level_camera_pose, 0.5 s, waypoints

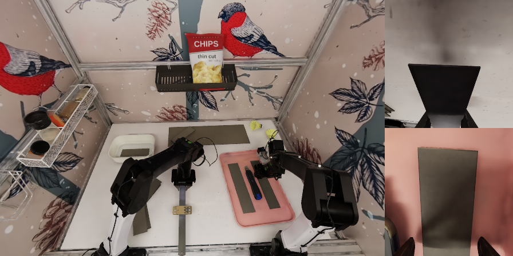R 352 791 404, -3 97 23, 99 0 12, 62. L -51 747 315, -9 96 -26, 99 10 3, 27. Camera 811, -1 73 68, 100 1 0
R588698351497597523599500512062 L487687329491596474599510503027

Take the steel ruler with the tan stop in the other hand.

R586689350496597523599500515062 L487687329491596474599510503013
